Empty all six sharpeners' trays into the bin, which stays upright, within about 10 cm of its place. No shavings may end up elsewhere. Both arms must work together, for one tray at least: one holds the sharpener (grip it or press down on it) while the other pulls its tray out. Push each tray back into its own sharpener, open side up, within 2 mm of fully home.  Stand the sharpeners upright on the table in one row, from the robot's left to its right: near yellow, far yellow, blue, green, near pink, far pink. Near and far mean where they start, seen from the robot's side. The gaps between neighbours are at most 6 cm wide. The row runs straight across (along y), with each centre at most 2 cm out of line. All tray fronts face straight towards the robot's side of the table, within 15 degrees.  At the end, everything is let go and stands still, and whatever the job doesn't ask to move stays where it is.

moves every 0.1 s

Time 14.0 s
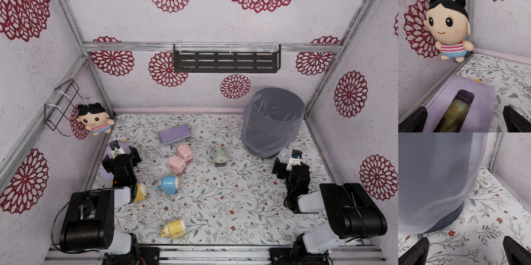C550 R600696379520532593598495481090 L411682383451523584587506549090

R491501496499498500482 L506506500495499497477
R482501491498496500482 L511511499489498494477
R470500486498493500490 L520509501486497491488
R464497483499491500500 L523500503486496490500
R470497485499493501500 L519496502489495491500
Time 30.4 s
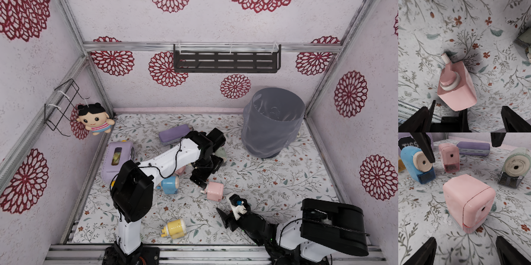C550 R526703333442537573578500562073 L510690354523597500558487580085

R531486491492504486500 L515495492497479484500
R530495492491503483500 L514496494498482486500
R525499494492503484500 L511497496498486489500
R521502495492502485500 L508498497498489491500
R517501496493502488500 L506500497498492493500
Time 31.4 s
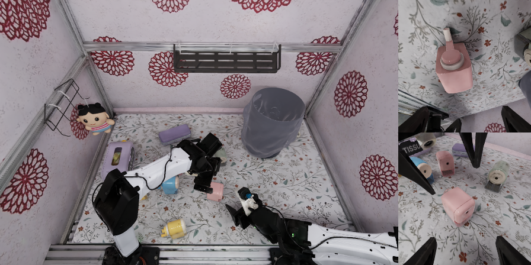C550 R533689330447546571579497561072 L514687350538592505535481592086

R503491500 L500503497
R502491500499501502500 L500504497499499499500
R502490501 L500503497
R502491501 L500503497
R502493501 L500503498
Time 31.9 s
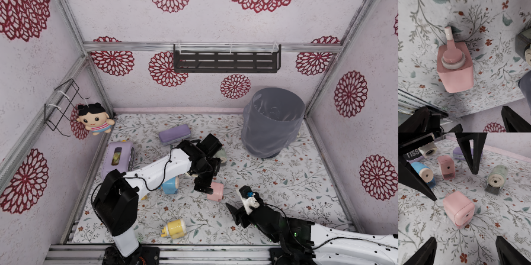C550 R533686330446545571579498561072 L514687349538592505533481592086

R502495501 L499503498
R503498500 L500502499
R503498500
R502497500
R502497500
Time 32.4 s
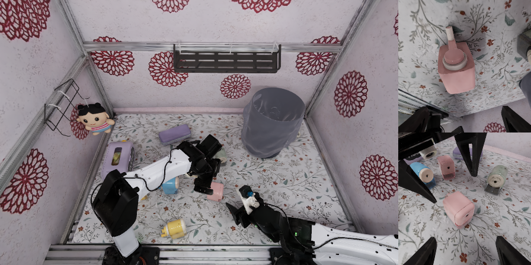C550 R533685330446546571579498561072 L514688349539592505533481592086

R502497501
R502499501
hold
hold
hold
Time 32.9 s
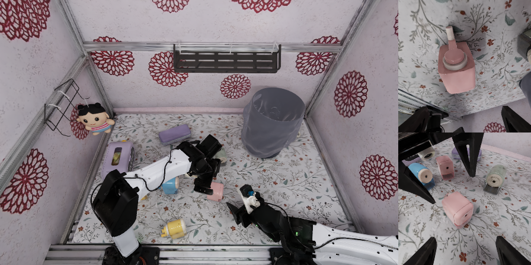C550 R534685330447546571580499560072 L514688349539592505533481592086

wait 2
L498503498497500503500
L496506497494500507500
L496510497491500511500
L499514499488500514500
L501523502488500515500
L501529501489500514500
